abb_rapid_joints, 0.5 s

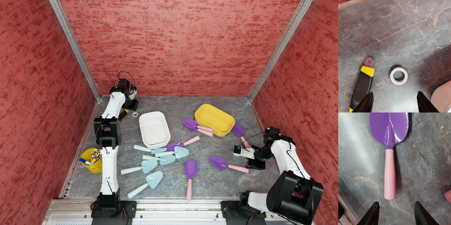R joints -23 76 53 -67 -11 -94, 198 -356 93, 7 15 -99, 95 -32 2, 43. L joints 1 141 133 -60 4 14, 565 291 87, 37 -8 -92, -25 -97 -2, 56. Camera -125 62 887, 63 -1 -78, 0 -100 2
T_ROB_R: MoveAbsJ [-23.0,76.0,52.8,-67.0,-10.5,-94.3], vmax, fine, tool0;
T_ROB_R: g_MoveTo 43.1;
T_ROB_L: MoveAbsJ [0.7,140.6,133.4,-60.4,4.5,13.9], vmax, fine, tool0;
T_ROB_L: g_MoveTo 56.3;

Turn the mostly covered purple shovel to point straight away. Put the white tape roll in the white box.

T_ROB_R: MoveAbsJ [-23.5,76.7,50.6,-66.5,-12.4,-98.6], vmax, fine, tool0;
T_ROB_R: g_MoveTo 42.7;
T_ROB_L: MoveAbsJ [0.8,143.8,138.2,-68.0,5.4,15.7], vmax, fine, tool0;
T_ROB_L: g_MoveTo 55.8;
